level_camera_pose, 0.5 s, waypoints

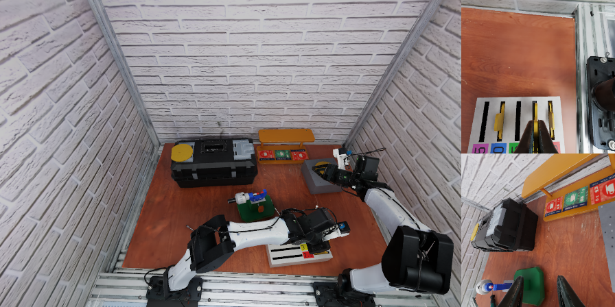R 358 684 494, -58 46 68, 72 68 16, 34. L 330 759 231, 68 73 5, 8 0 -100, 3. Camera 894, -1 76 65, 100 2 0
R589671374442546568572568516034 L582690308568573505508500400003

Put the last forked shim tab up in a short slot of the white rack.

R589671374442546567572568516034 L583691308568573506508500400000
